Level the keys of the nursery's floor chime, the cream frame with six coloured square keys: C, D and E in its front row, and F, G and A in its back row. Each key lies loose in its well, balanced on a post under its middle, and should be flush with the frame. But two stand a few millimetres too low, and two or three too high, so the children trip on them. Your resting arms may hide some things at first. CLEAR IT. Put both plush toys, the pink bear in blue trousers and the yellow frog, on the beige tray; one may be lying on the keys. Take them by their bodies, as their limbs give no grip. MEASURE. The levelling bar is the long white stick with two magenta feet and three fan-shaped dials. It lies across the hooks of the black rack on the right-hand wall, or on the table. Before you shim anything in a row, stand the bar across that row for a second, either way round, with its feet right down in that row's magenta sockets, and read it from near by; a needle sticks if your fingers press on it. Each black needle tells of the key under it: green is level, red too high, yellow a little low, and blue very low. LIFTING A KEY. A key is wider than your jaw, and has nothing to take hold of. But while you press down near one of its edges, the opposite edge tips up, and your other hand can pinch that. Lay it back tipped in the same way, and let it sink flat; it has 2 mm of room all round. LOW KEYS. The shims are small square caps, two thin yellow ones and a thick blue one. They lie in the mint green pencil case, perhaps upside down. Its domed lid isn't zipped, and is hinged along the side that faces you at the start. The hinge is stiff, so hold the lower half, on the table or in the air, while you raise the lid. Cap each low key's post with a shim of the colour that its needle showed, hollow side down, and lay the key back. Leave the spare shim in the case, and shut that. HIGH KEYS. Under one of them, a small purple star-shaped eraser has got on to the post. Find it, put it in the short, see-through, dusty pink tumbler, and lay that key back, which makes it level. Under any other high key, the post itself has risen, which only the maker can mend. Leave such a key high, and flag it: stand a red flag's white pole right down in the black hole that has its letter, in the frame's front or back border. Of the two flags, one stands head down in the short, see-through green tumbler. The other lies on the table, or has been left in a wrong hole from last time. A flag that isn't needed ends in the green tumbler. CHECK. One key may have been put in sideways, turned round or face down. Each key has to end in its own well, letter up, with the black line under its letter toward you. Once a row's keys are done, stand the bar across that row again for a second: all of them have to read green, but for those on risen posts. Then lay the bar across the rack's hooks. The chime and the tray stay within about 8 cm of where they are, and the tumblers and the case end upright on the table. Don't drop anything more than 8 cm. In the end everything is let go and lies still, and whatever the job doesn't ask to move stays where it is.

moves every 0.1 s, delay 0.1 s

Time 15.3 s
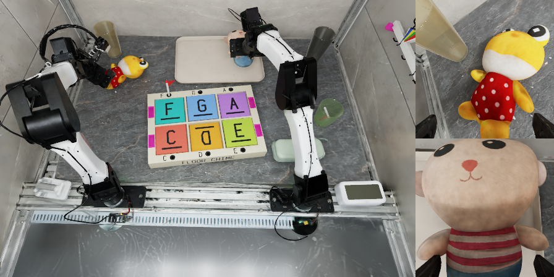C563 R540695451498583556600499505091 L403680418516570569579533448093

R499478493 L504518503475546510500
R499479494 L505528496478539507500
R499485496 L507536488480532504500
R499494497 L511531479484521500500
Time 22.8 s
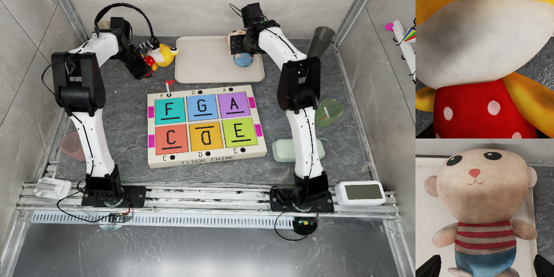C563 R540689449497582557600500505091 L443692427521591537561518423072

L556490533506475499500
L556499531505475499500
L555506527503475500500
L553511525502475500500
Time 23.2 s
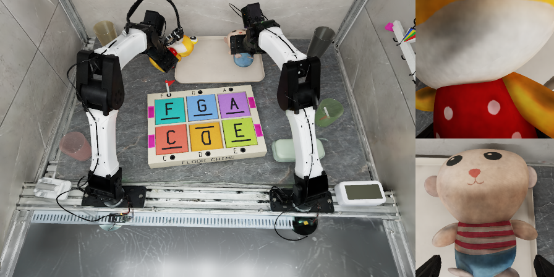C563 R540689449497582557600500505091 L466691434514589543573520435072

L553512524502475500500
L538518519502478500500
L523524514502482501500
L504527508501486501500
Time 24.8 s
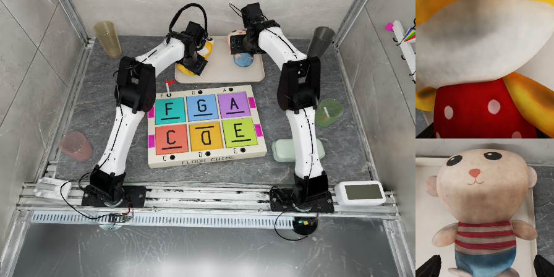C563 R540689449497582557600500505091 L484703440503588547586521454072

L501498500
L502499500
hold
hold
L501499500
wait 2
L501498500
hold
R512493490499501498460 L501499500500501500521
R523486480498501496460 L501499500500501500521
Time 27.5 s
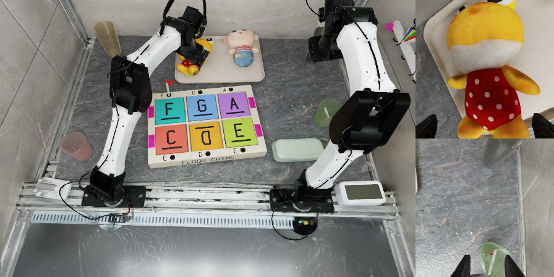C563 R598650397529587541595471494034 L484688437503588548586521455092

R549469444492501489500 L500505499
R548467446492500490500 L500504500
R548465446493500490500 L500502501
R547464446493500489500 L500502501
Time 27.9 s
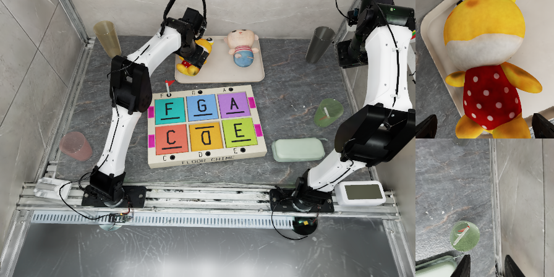C563 R612642384537586535593463493034 L483689437503588547586521454092

R545465446492499489500 L500502501
R543466447492499490500 L500502501
R543467447492499490500 L500502501
R542468448492498491500 L500502501
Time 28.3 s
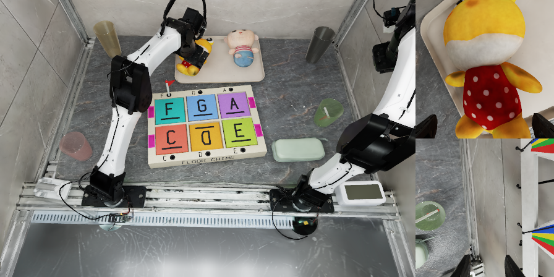C563 R631629367548583528588453490034 L483689437503588547586521454092

R534481460492497493500 L500502501
R527494473493496495500
R512507488494495499500
R504508496496495501500
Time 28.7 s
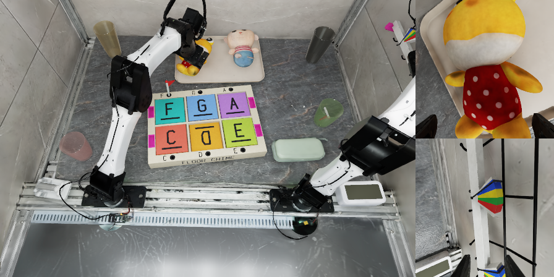C563 R642623355554581522584446492034 L483689437503588547586521454092

R500506500498496501500
R500505501
R500504500
R500504500
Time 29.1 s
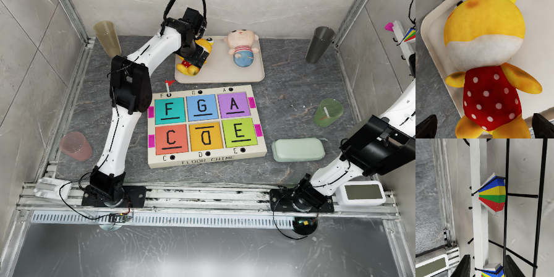C563 R642624355553582523584447495034 L484689437503588547586521454092

R500503500
R500502500
hold
hold
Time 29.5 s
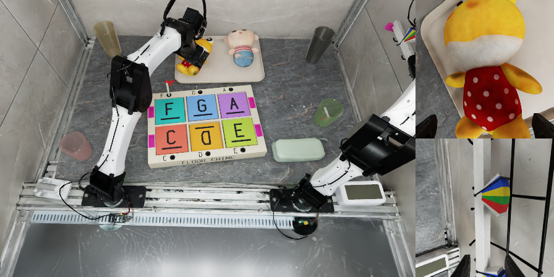C563 R642625356552582523585447496034 L484689437503588547586521454092

R500498499
R499498499
R499499499
R499499499
R499498499
R499498499
hold
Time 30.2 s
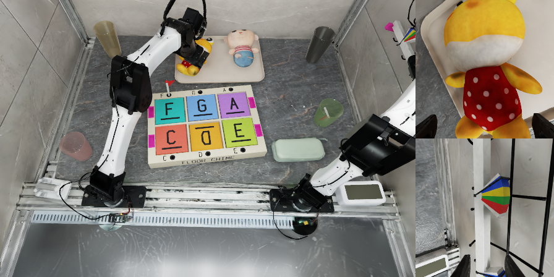C563 R642625355552582523585447496034 L484689437503588547586521454092

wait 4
R504509501
R508518502499500500500
R511524504
R514522507
R515518510
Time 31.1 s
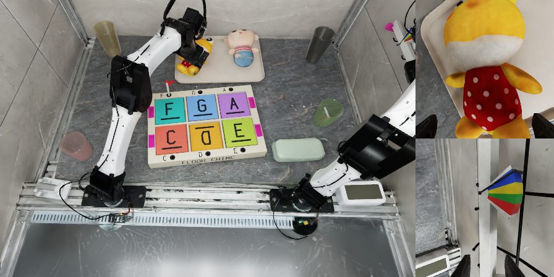C563 R644632355551583520586448497034 L484689437503588547586521454092

R514515510
R514513509502499498500
R513514509
R510509507
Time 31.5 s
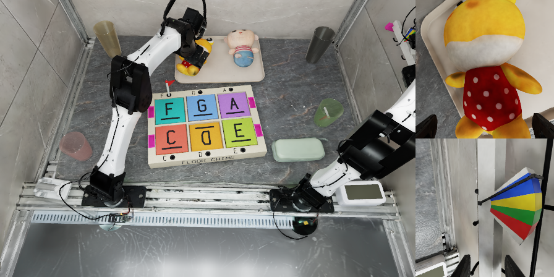C563 R647637357552583521585448497034 L484689437503588547586521454092

R506505505
R504501504
R503501502
R502502501
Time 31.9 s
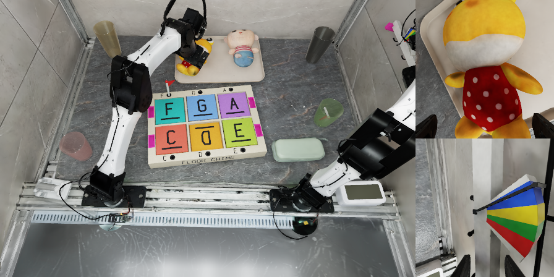C563 R648638358553582522585447497034 L484689437503588547586521454092

R501503501
R501503501
R500502501
hold
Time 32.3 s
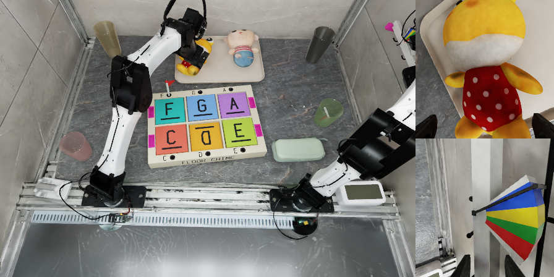C563 R649638358553582522585447497034 L484689437503588547586521454092

hold
R501501500500500500466
R500501500500500500466
R501501500500500500479
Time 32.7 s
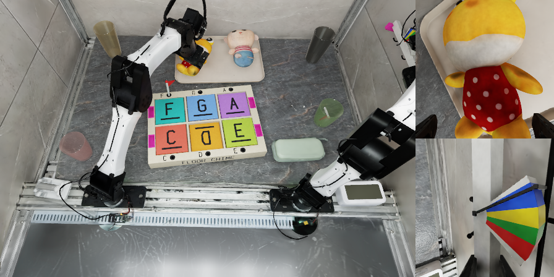C563 R649638358552582522585447497022 L484689437503588547586521454092

R501501500500500500478
R501501500500500500479
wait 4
R500500500500500491490
R500498500500501483490
R500498500499501476490
R502497499497502472490
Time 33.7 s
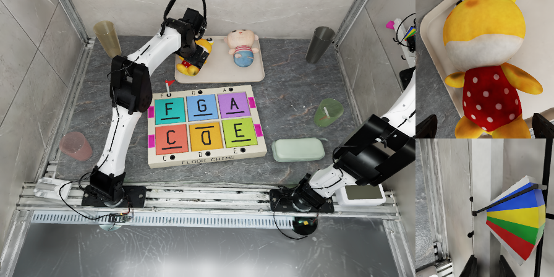C563 R649638358562574525577437495022 L484689437503588547586521454092

R503497499496502471490
R502497499496503471490
R502497499496503471490
R502497499496503471490
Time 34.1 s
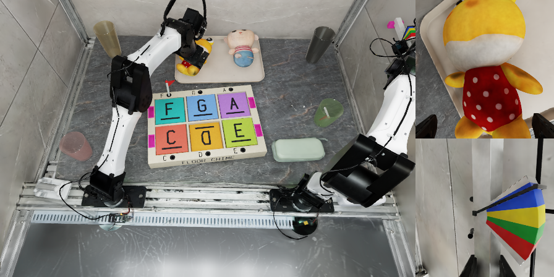C563 R649638358582552524555416495022 L484689437503588547586521454092

R502498499496503472490
R502498499496503472490
R502498499496503481490
R503498499496502489490
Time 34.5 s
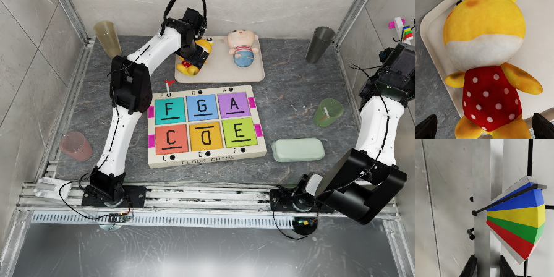C563 R649638358592530523532406495022 L484689437503588547586521454092

R502499500496502495490
R500499501497501498490
hold
hold
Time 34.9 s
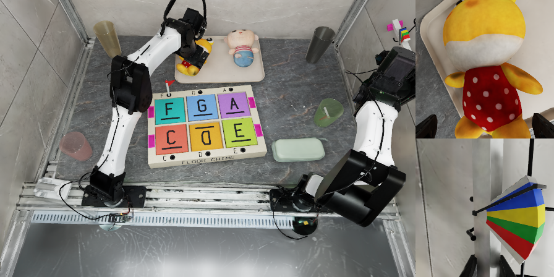C563 R649637358594526522527404499022 L484689437503588547586521454092

hold
hold
R501500500500502500514
R501500500500501500512
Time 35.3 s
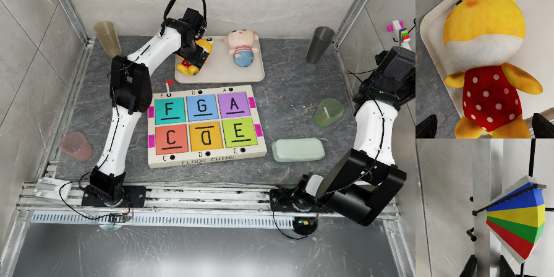C563 R649637358595525521526403499023 L484689437503588547586521454092

R500499500501501500510
R499497500
R499496500
R500496499
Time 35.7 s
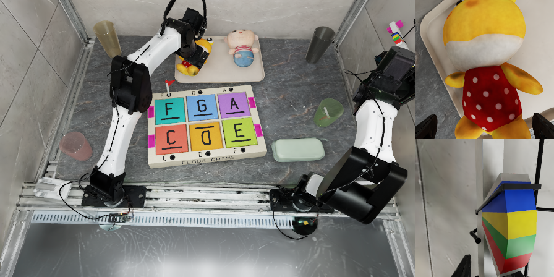C563 R649638358595526519526403500033 L484689437503588547586521454092

R500497500502499510500
R499497501502499519500
R499498502502498528500
R498509501500498533500
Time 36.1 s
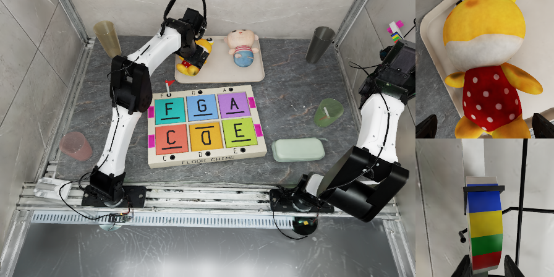C563 R650633358591535521536407496033 L484689437503588547586521454092

R495520499498497537500
R494523498497498538500
R494525498497498538500
R495527498497499538500
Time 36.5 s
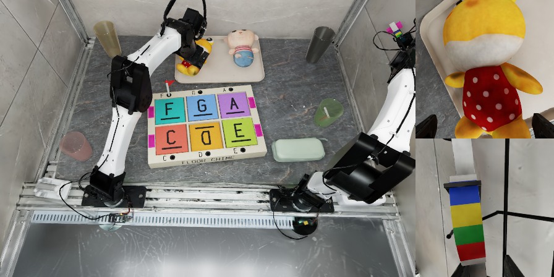C563 R650631359576561524564423496033 L484689437503588547586521454092

R495528498497499529500
R496529497496500520500
R495530497495500513500
R496530497493500511500
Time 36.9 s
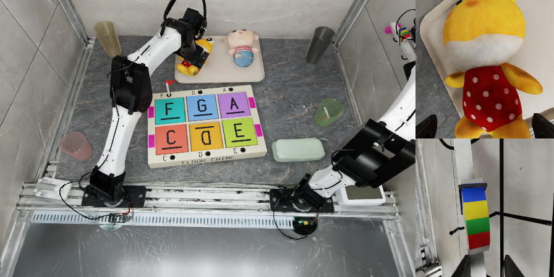C563 R650630359566571526574433493033 L484689437503588547586521454092

R496530496493500511500
R496530496493499511500
R496530496493499510500
R496530496492499510500
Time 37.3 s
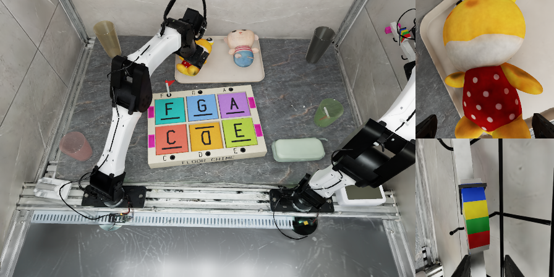C563 R649630359565571527575434493033 L484689437503588547586521454092

R496530496492499510500
R496530496492499510500
R496530496492499510500
R496530496492499510500
R496530496492499510500
R500500500500500500500
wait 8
R499501500499500498500
R499500500498500496500
R499500501497500493500
R500500499496501491500
R500499499496501490500
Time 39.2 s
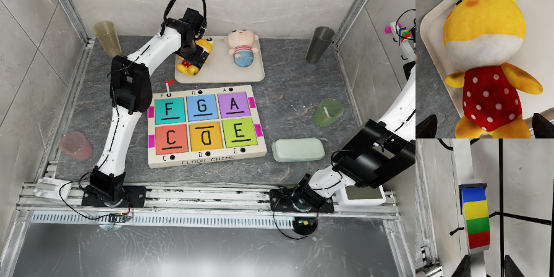C563 R649631359567569525573432493033 L484689437503588547586521454092

R500498499495500490500
R500497499495500490500
R501495498496500489500
R502491498498500487500
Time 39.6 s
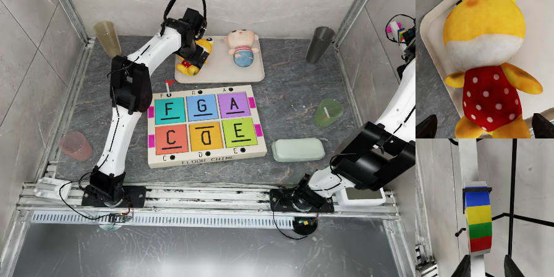C563 R648634359570568521570429498033 L484689437503588547586521454092

R502484499501500485500
R501478499503500483500
R500476500504500483500
R500478500504500484500
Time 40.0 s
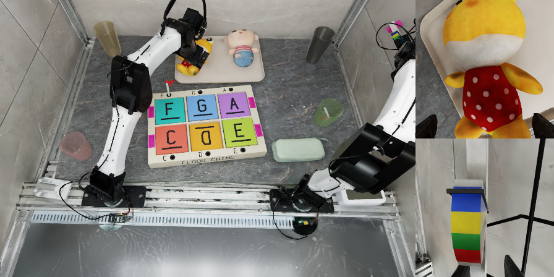C563 R648636359574564519565424501033 L484689437503588547586521454092

R501479500504500484500
R501481500504500486500
R500482500505500487500
R500483500505500490500
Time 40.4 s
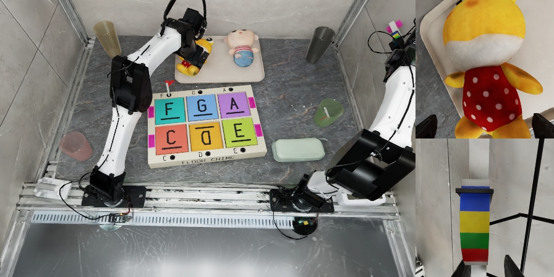C563 R648636359580557519558419501033 L484689437503588547586521454092

R499485500505500492500
R499486500504500494500
R498488500504500496500
R498489500504500497500
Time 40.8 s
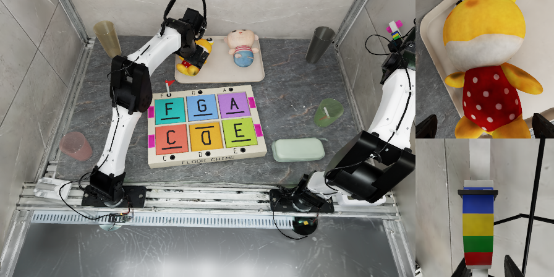C563 R648636359581556519557418501033 L484689437503588547586521454092

R498491500504500498500
R497491500504500498500
R497491500504499497500
R497491500504499497500
R497491500504499497500
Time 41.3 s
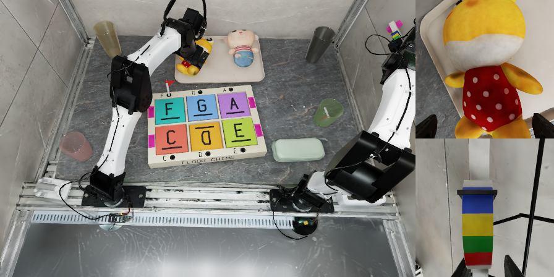C563 R648637359581556518557418500033 L484689437503588547586521454092

R498489500504499497500
R498488500504499497500
R498488500504499497500
R499491501503499497500
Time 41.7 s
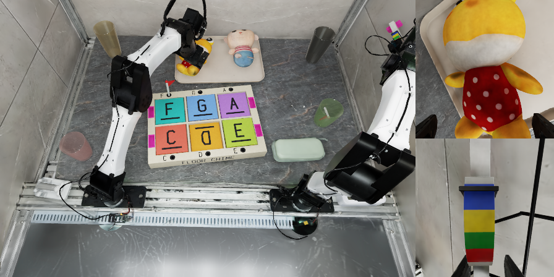C563 R648635358581555519556417499033 L484689437503588547586521454092

R499495502
R500498502
R501498502
R501498501
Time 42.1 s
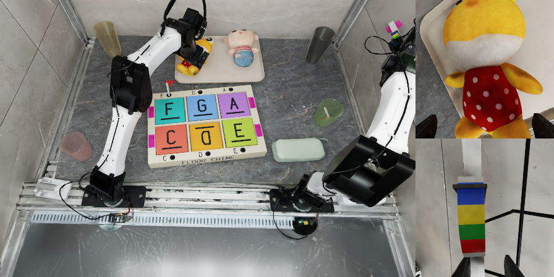C563 R648635359582554521555417498033 L484689437503588547586521454092

R501498501
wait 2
R500502499500500501500
R500506498499500502500
R500506498
R501509498
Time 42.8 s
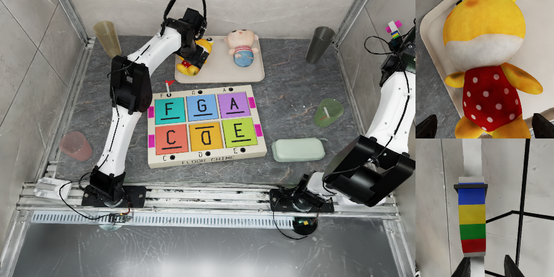C563 R648635359582554521555417499033 L484689437503588547586521454092

R501511498499500503500
R501511498498500504500
R502510498498499503500
R505511498498500503500
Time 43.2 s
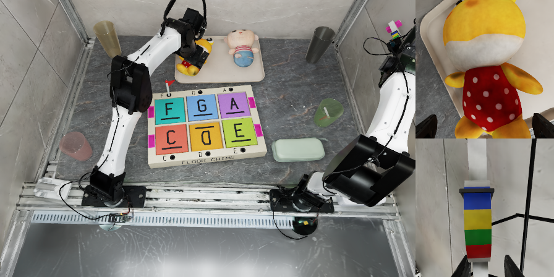C563 R648636360581554522556417499033 L484689437503588547586521454092

R506511498498500503500
R505511498498500503500
R503511499498500503500
R502511498497500503500
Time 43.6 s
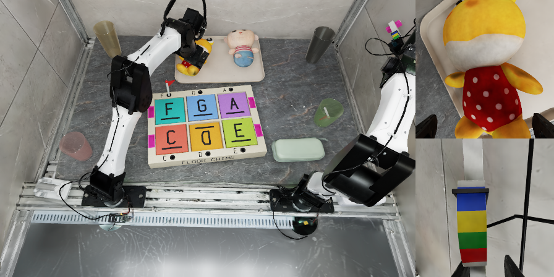C563 R649636360581553523555417498033 L484689437503588547586521454092

R502511498497500503500
R502511497497501503500
R501511498497501503500
R500509499497500503500
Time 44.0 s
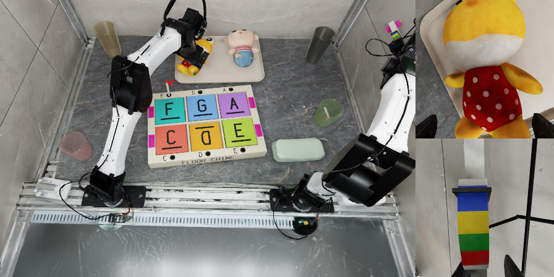C563 R649637360581554522556417498033 L484689437503588547586521454092

R500507498498500502500
R499504498
R499502498
hold
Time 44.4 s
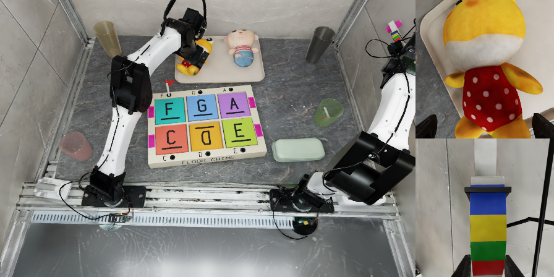C563 R649639359580556522557418500033 L484689437503588547586521454092

hold
hold
hold
R500499500500500500467 L493491489500503500500
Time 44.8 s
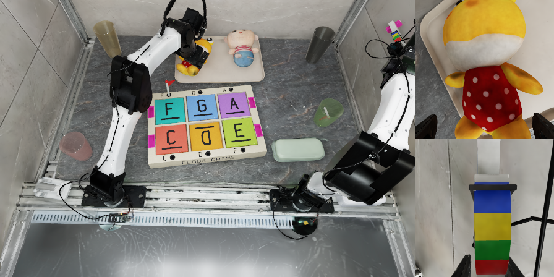C563 R649639359580556521558418500033 L484689437503588547586521454092

R500499500500500500467 L485482477500506501500
R500499500500500500486 L476465463501511502500
R499499500500500500487 L475439462506514499500
R497491500500500500487 L476425463510517497500
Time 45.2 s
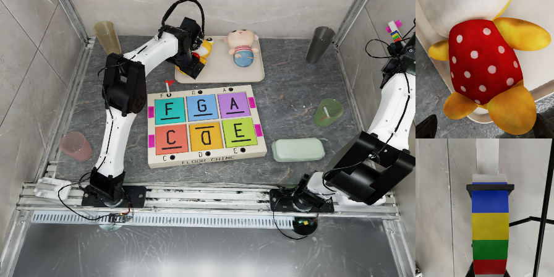C563 R649639359580556521558418500014 L476690424501592539581522446092

R494482500 L477428461510518497500
R479475499 L484444453507521499500
R467470500 L489457446504523501500
R448479498500496501490 L495465440503525502500
